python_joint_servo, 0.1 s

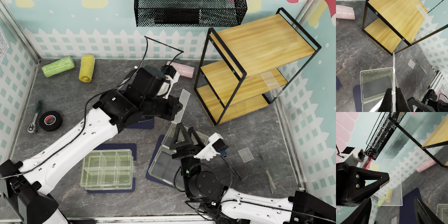R joints 62 77 22 64 56 44, 269 -88 241, 99 11 9, 14 -61 -78, 62. L joints -43 103 100 -39 15 -25, 338 -65 261, 35 -66 -66, -50 -73 47, 6. Camera -5 -3 863, 47 -5 -88, -2 -100 4
right.servo_j([1.087, 1.343, 0.388, 1.118, 0.980, 0.775])
right.gripper.move(0.062)
left.servo_j([-0.759, 1.797, 1.740, -0.684, 0.267, -0.436])
left.gripper.move(0.006)

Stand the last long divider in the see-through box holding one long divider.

right.servo_j([0.982, 1.173, 0.308, 0.899, 0.860, 0.750])
left.servo_j([-0.775, 1.779, 1.725, -0.734, 0.242, -0.400])
left.gripper.move(0.000)
